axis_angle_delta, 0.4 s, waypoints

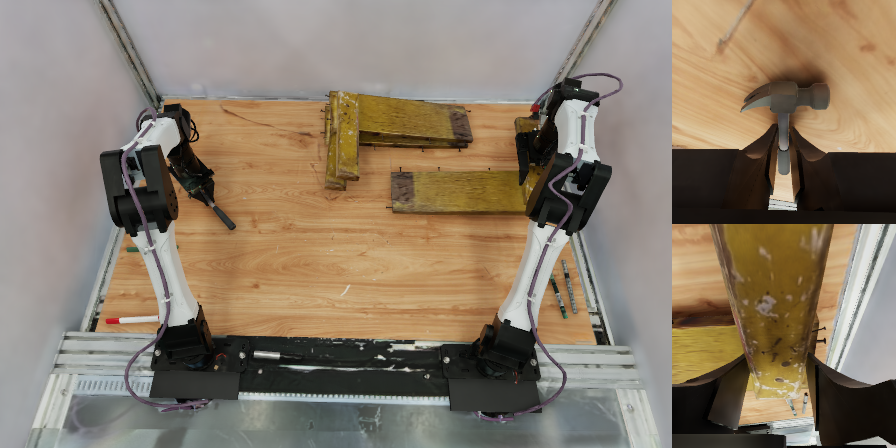R 444 -472 52, 8 -9 -99, -8 -99 8, 58. L 392 362 14, 1 1 -100, 69 -72 1, 10. Camera -179 6 934, 48 2 -88, 3 -100 -1

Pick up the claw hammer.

right position: 0.4 -0.4 2.3; rotation: -0.81 -0.44 -0.40 2.6; gripper: 1.7
left position: -0.5 -0.2 3.3; rotation: 0.19 -0.98 0.00 0.3; gripper: 0.0
